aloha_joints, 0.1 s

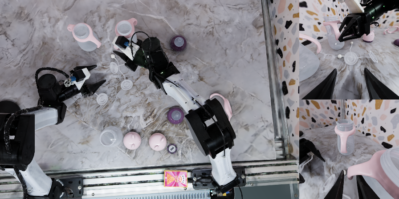R joints 27 133 85 21 -30 -14, 502 41 81, 47 79 -39, 86 -51 2, 28. L joints -7 125 45 57 53 20, 420 127 44, 47 -85 -22, -88 -48 -2, 61. Camera 221 -45 943, 10 -2 -99, -6 -100 1
[-0.114, 2.184, 0.788, 1.002, 0.932, 0.350, 0.65, 0.469, 2.313, 1.484, 0.360, -0.523, -0.252, 0.30]

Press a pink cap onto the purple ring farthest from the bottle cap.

[-0.132, 2.185, 0.804, 0.965, 0.901, 0.353, 0.66, 0.458, 2.268, 1.452, 0.367, -0.539, -0.262, 0.30]
